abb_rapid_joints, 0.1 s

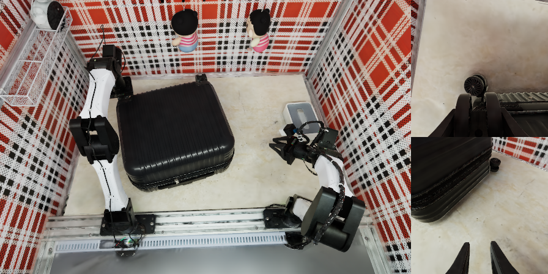R joints -24 61 30 -30 -61 -58, 255 -260 140, 58 69 -43, 76 -65 -2, 26. L joints 2 122 123 -70 -7 -9, 488 340 185, 34 14 -93, 22 -97 -7, 44. Camera -166 17 930, 50 -1 -86, -4 -100 -1
T_ROB_R: MoveAbsJ [-24.5,61.4,29.6,-30.2,-60.7,-57.7], vmax, fine, tool0;
T_ROB_R: g_MoveTo 26.5;
T_ROB_L: MoveAbsJ [1.9,122.0,122.6,-69.9,-7.1,-8.7], vmax, fine, tool0;
T_ROB_L: g_MoveTo 44.0;

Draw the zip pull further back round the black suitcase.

T_ROB_R: g_MoveTo 27.6;
T_ROB_L: MoveAbsJ [-0.1,123.0,123.0,-67.9,-2.4,-3.1], vmax, fine, tool0;
T_ROB_L: g_MoveTo 0.8;
